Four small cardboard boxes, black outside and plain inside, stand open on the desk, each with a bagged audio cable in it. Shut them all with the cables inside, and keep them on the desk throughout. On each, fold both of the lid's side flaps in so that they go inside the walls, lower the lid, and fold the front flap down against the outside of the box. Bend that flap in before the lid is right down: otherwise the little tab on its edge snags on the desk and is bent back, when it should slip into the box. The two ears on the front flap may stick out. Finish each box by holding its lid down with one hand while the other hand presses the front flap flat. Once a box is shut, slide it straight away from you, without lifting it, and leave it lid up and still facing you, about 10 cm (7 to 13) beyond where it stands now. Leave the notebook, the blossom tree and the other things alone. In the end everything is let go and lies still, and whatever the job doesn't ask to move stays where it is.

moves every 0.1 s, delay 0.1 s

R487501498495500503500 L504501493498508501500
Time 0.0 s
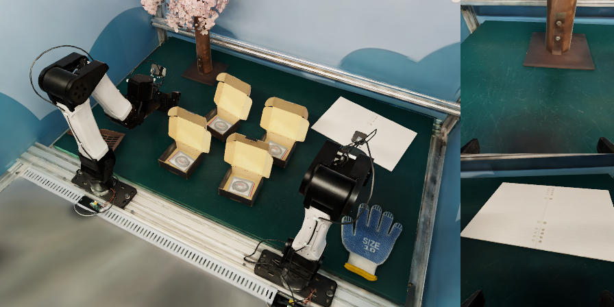C550 R591707417543538582588503452093 L446706492530536588594502466093

R475502496491499507500 L508502485497516501500
R464492497491498507500 L509500480496521501491
R462483499492498506500 L506497479497522501491
R469484500493499505500 L506496481498520501495
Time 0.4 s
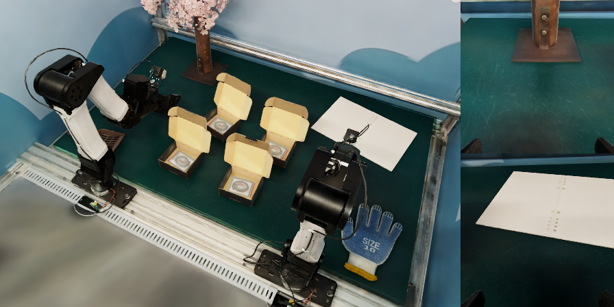C550 R579703418536546581590505457093 L447705487544538581588501452085

R471484500493500505492 L507498480498520501488
R470484499494500504492 L506500479497520502488
R467480500494499504495 L505499479497520501493
R478482500497501503500 L505499482498516501500
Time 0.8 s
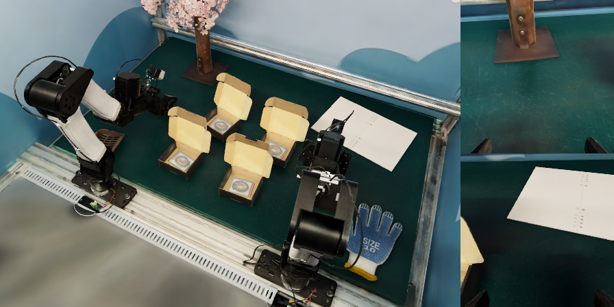C550 R569699419531551580592505461085 L447704484555539574580500440073

R479480501497501502495 L505499482498516501487
R475480501497501502495 L504499481498516501488
R467474503498499502500 L502497481499517500493
R477475502 L503497485499514500500
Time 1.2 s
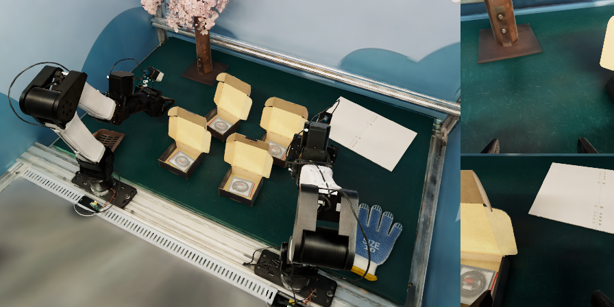C550 R559694420527554580593506465080 L447704480563541566572500431061

R479476501500501502495 L504497484499515500488
R476477500498500502495 L504495483499516500488
R466473502498498502500 L502491483500517500493
R475475502 L504489488501515499500
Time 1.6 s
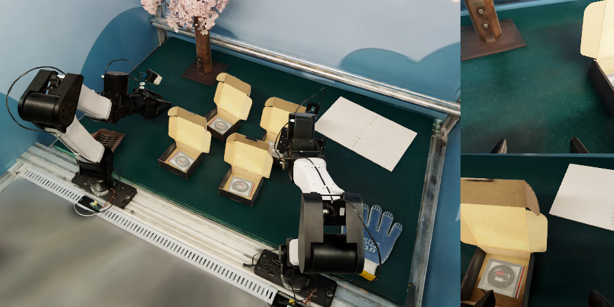C550 R549688421522557579595507469076 L446704475570543557564498423050

R476478501500500502494 L505488487502516499487
R474481500499500502494 L504489486501517499487
R465477502499499502500 L502489484501518499493
R473479503 L503488487502515499500
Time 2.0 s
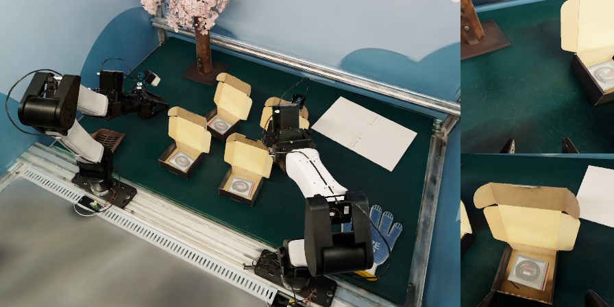C550 R538683422516558580596509474070 L446703472577543547553497416037

R475484502498500501494 L503488485502516499486
R473489501497500501494 L503489483501517499486
R464487502497498502500 L501487483501518498493
R471487502 L502488485501515498500
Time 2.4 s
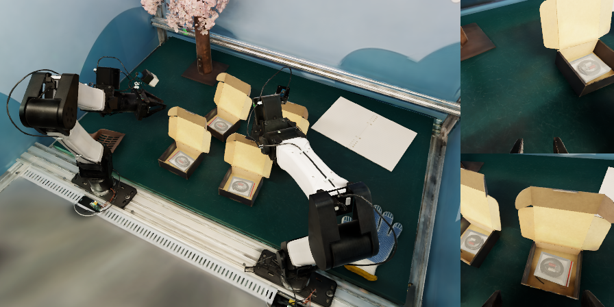C550 R527679424511560579597510479064 L445701469582543538542499409024

R473489502499499502495 L502491483500516498487
R470490501498499502495 L502492481499516498487
R461490502498497502500 L501491482499517498492
R470491502 L501492483499515498500
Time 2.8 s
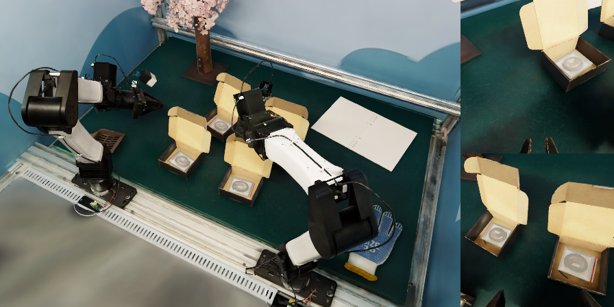C550 R515677424505562578598512484060 L445699467586543528531500405012

R472495502498499501495 L501492482499515498489
R470499502498499501495 L501492480498516498489
R461500502497497502500 L501490480498518497500
R471499501 L501491483498514497500
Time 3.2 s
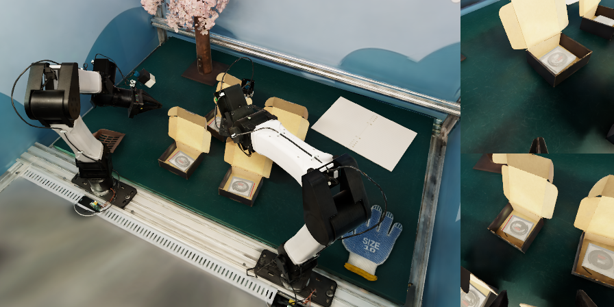C550 R504678425500565576599513489055 L444698464588545516517502402000

R474502501499498502500 L501491481498514497500
R472506501499498502500 L501491479497515497500
R466508502498497502500 L500490481497516497500
R470505503499497502500 L501490483497513496500
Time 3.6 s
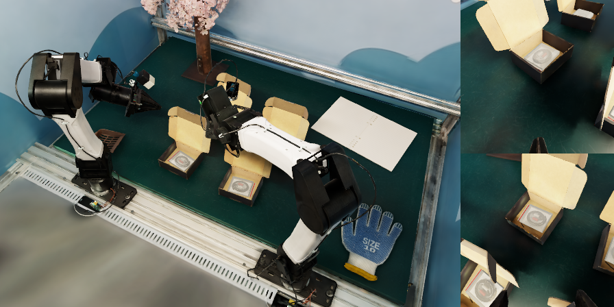C550 R495682424496568573599513493055 L444698462588547504503503400000

R477504504 L501490482496511496500
R482503503501499503500 L501490483496509496500
R482504503 L501490487495507496500
R483504503501499502500 L501491488495506497500
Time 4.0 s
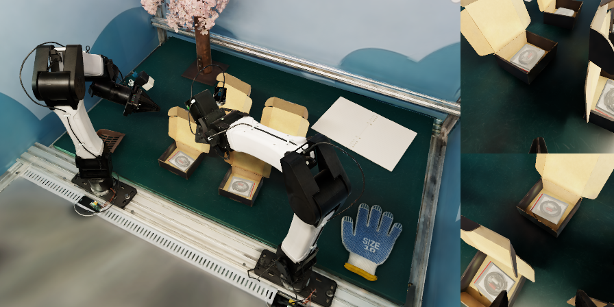C550 R489686424494570571599513496055 L444698459589546495492504400000

R485503503 L500491489495505497500
R487502503501499502500 L500492490495504497500
R488501503 L500492491494503498500
R488501503501499502500 L500493491494503498500
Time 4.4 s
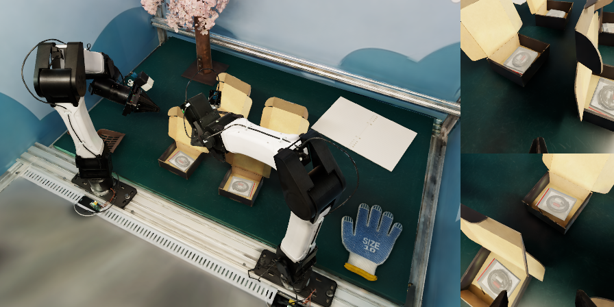C550 R486688424493571570599513497055 L444697458589546492488505401000

R487502502 L500493492494503498500
R488502502 L500493492494503498500
R490500502 L500493493494502498500
R492497502 L500493493494501499500
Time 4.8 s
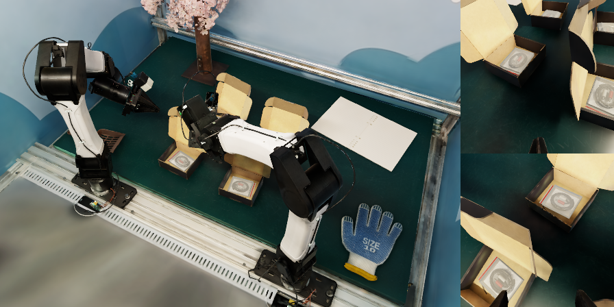C550 R484690424492571570599513498055 L444697458588545489485505401000

R494496503 L500493493494500499500
R495496502 L500493494493500499500
R495496502 L500494494494500498500
R495497502 L500495495495499499500
